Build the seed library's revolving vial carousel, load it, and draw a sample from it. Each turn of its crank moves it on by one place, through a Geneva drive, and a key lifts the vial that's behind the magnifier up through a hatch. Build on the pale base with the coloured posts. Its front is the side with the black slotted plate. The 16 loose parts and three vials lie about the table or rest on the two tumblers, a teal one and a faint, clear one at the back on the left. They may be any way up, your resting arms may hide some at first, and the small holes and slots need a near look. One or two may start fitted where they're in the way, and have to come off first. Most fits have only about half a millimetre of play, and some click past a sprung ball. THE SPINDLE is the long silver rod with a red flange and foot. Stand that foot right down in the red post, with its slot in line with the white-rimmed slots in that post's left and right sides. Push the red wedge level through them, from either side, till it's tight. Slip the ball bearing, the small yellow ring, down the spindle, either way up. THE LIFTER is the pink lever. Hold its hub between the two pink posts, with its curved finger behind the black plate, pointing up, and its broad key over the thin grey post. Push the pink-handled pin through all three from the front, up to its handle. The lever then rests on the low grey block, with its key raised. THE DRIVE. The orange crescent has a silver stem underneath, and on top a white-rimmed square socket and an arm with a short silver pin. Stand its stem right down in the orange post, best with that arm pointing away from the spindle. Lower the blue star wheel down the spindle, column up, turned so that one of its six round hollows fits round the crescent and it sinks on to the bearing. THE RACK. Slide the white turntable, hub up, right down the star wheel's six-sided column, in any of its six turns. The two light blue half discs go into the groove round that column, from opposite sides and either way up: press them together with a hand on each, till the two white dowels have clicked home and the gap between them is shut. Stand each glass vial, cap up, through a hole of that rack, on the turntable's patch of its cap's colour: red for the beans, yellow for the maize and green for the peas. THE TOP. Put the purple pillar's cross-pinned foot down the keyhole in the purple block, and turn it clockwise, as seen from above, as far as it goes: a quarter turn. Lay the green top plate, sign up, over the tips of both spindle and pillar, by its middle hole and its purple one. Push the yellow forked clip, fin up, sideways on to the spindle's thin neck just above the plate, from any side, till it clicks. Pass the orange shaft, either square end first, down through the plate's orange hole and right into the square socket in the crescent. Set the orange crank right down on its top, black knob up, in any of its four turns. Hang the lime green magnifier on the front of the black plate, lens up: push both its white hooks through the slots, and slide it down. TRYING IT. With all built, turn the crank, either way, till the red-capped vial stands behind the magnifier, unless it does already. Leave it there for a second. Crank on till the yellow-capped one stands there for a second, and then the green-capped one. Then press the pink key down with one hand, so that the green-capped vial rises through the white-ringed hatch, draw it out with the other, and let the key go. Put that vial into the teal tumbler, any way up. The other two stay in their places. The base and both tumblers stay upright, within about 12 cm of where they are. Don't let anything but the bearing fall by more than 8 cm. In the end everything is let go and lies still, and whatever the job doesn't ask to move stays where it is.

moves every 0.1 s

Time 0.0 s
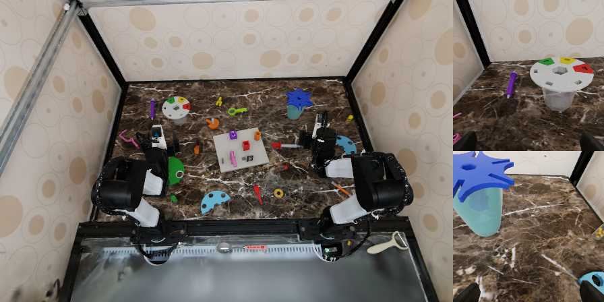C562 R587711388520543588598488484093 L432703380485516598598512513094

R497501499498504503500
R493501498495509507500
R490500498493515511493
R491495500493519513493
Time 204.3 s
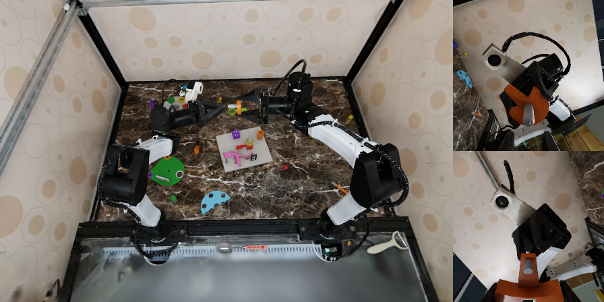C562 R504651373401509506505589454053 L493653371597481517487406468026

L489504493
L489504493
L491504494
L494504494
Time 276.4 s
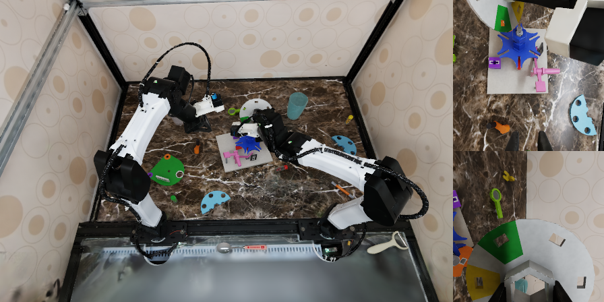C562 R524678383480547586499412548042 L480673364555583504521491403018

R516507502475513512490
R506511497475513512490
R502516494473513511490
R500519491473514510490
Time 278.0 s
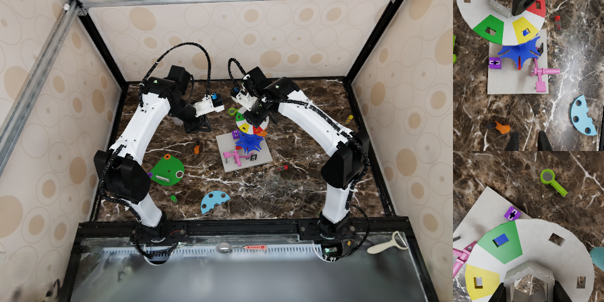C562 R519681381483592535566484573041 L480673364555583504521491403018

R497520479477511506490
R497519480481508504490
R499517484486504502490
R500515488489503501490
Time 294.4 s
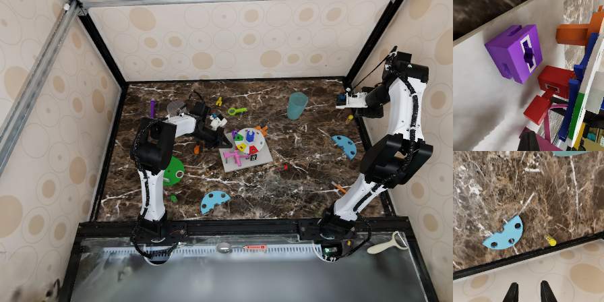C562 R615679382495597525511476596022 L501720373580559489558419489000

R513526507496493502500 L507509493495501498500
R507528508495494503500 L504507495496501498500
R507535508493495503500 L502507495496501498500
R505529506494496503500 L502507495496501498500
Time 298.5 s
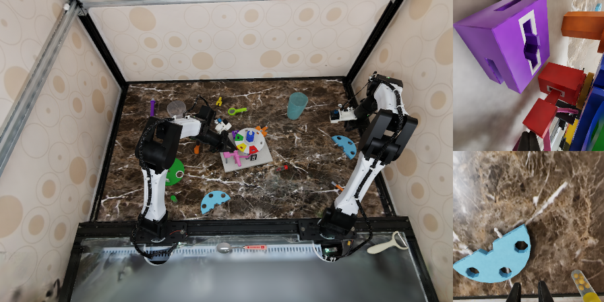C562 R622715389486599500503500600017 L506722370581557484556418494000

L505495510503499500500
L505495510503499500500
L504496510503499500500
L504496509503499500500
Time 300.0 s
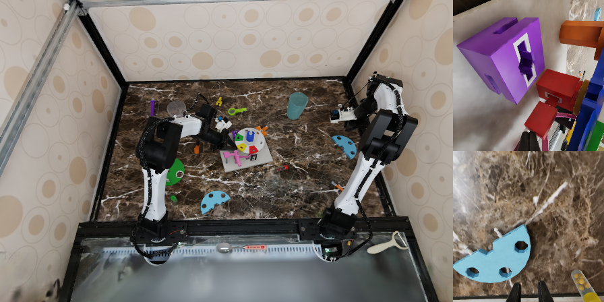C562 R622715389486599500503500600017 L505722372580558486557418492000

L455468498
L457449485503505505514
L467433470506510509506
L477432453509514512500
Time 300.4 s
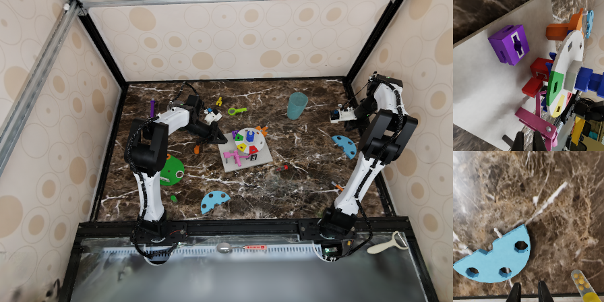C562 R622715389486599500503500600017 L495708373578562488560421484006

L480440444509516515500
L477464442507516518505
L475482447507516520505
L474495450507516521505
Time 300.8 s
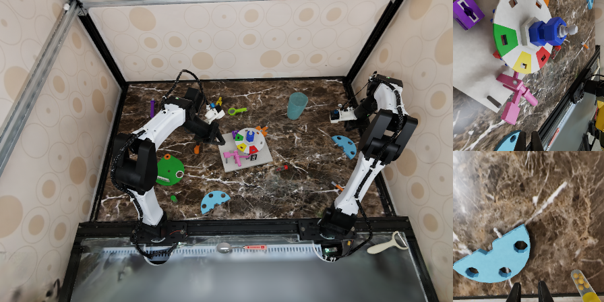C562 R622715389486599500503500600017 L493694361567573487565434463005

L474499451509516522500
L472501449510516522500
L470504447510516522500
L469507449510516522505
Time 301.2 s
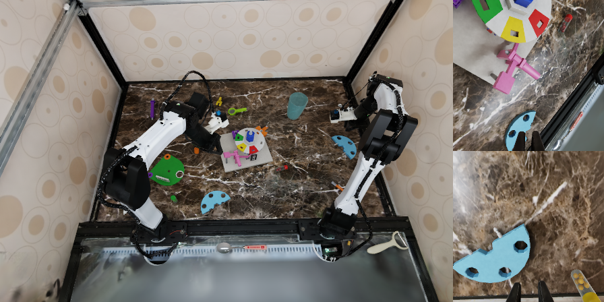C562 R622715389486599500503500600017 L490691349552585489567452443008

L468510452510515522505
L469514455510515522505
L469517458511515523500
L469526460510513521500
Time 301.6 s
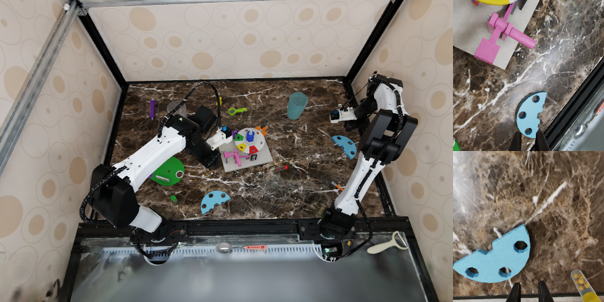C562 R622715389486599500503500600017 L487693337536593495562472427013

L468534462509511520500
L469537468508509517500
L474535477508507514500
L479530485507505511500
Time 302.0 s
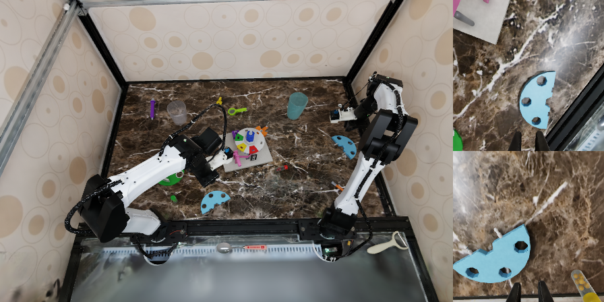C562 R622715389486599500503500600017 L482703326523597499555486418013

L481526489506503510500
L482522491505502509500
L483519492504501508500
L483514493502500506500
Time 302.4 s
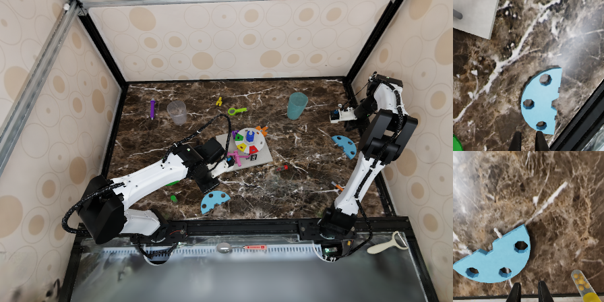C562 R622715389486599500503500600017 L481709325519598503552492415013

L483512493501499506500
L482512492501499506500
L482514490501500507500
L481515489501500507500
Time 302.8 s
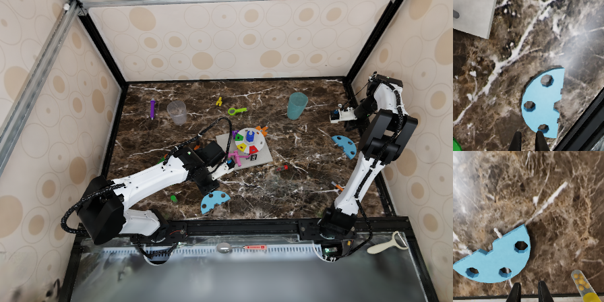C562 R622715389486599500503500600017 L481711324519598505550495414013

L482515490501499507500
L482512491500499506500
L482509493500498506500
L482507494499498506500
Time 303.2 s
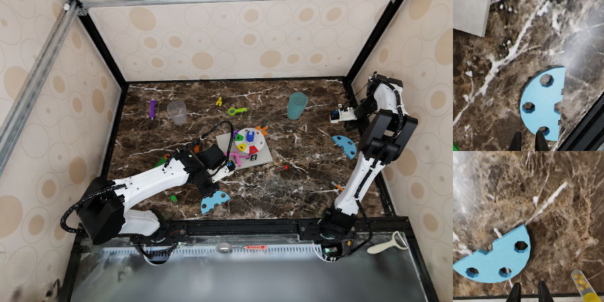C562 R622715389486599500503500600017 L481712323518598506550496413013

L482507493499498506500
L482507493499498506500
L482507493499498506500
L484506494499498505500
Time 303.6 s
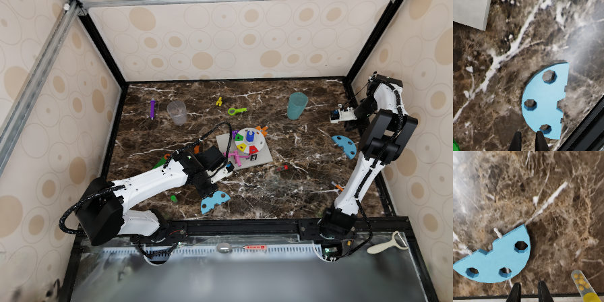C562 R622715389486599500503500600017 L479713323516599506550498414013

L488504495499499504500
L492503496499499503500
L496502498
L498501499
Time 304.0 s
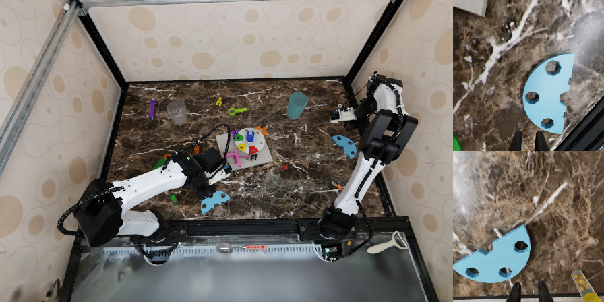C562 R622715389486599500503500600017 L477714322513599506551499414013

hold
hold
hold
L501510502
L502518504
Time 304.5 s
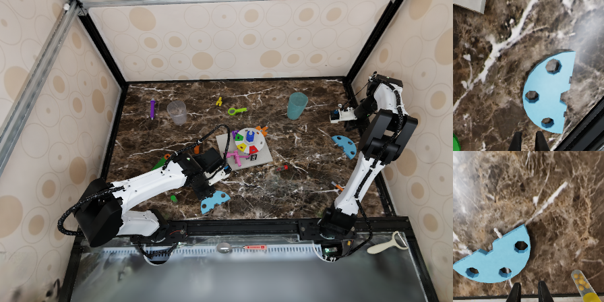C562 R622715389486599500503500600017 L476715321512599505551498414013

L503519505500501500500
L506518507
L508515509501502497500
L507514509502502497500
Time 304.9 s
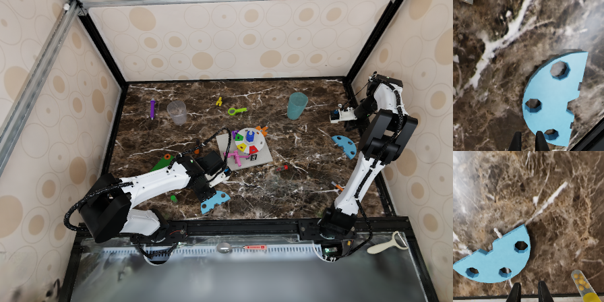C562 R622715389486599500503500600017 L476721322511599504551498414013

L507513508501502498500
L507510506501502498500
L507510506
L506510504
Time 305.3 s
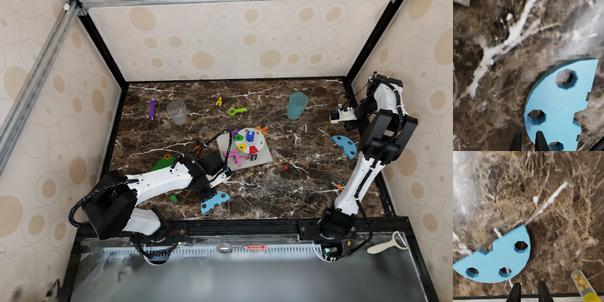C562 R622715389486599500503500600017 L477724323511599505551498414013

L505511504
L505509504
L505506504
L505503504
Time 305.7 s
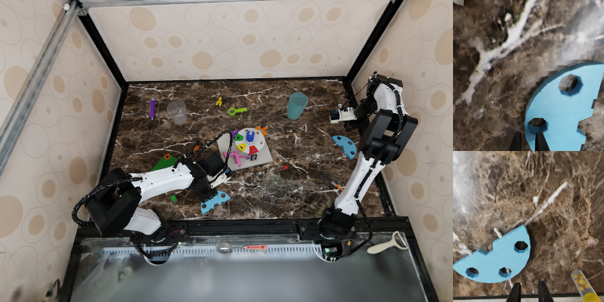C562 R622715389486599500503500600017 L477726323512599505551499414013

L504503503
L503503502
L502502501
hold
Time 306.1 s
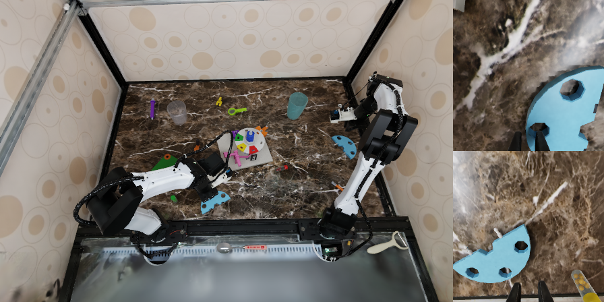C562 R622715389486599500503500600017 L478726324512599506550499414013

hold
hold
L501504500
L501506500
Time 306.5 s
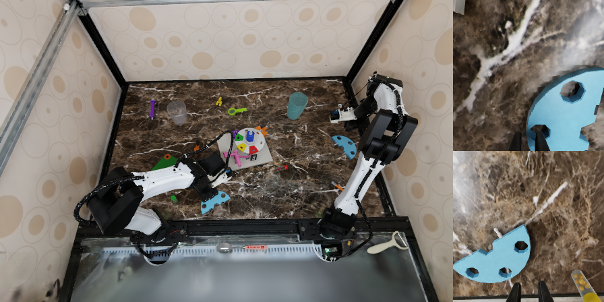C562 R622715389486599500503500600017 L478727324512599506550499413013

L501505500
L501505500
L502506501
L502505500
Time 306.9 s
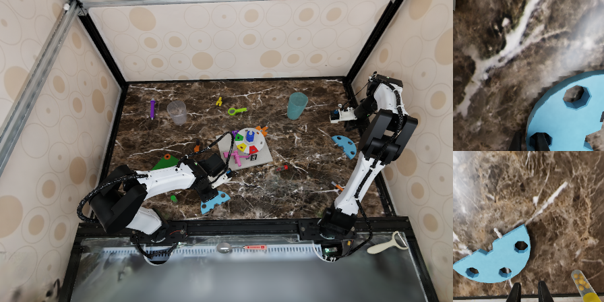C562 R622715389486599500503500600017 L478729324512599505550499413013

L502503500
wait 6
L501501500
L501500500
L501500500500500499487
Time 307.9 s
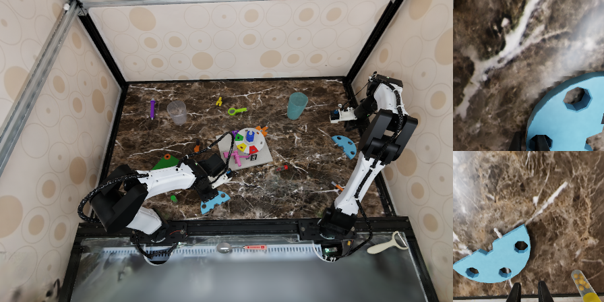C562 R622715389486599500503500600017 L478729324512599505550498413011

L501500500500500499487
L500500501501500500493
L500500501501500500493
L500500501501500500493
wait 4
L500487502
L500474502
L505457511501496500493
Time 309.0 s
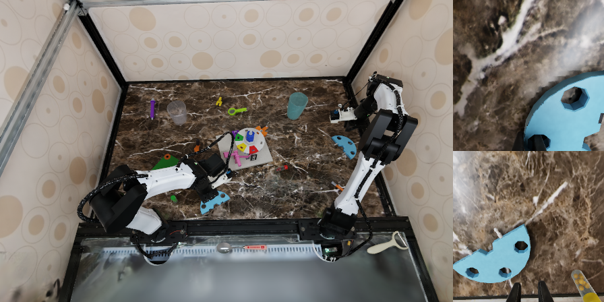C562 R622715389486599500503500600017 L478727323512599504550498413008

L511441521502493499493
L515431530502489499493
L511430530500486501493
L508435530497484504493
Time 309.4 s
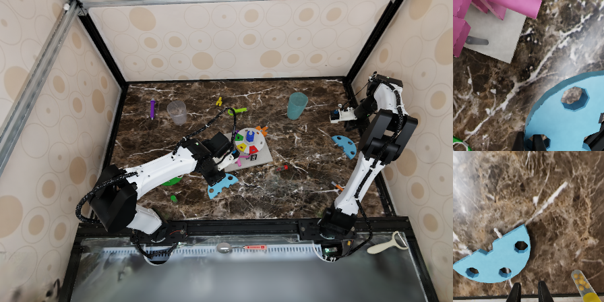C562 R622715389486599500503500600017 L486710333517598509556498417008

L505441530496484505493
L504449536495480506493
L503454540496477505493
L502467540496477505493
